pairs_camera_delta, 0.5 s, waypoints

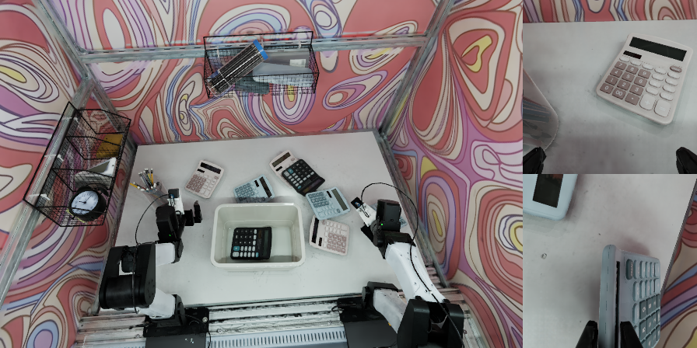R 396 162 979, 24 -7 97, 70 -67 -23, 14. L -289 112 1041, -4 -50 87, 100 -4 2, 95. Camera 997, -2 -56 -83

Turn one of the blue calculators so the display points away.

R: position x=+27 y=-48 z=-17 rotation rx=-2.2 ry=+11.3 rz=+30.4 grip=-14 | L: position x=+0 y=+0 z=+0
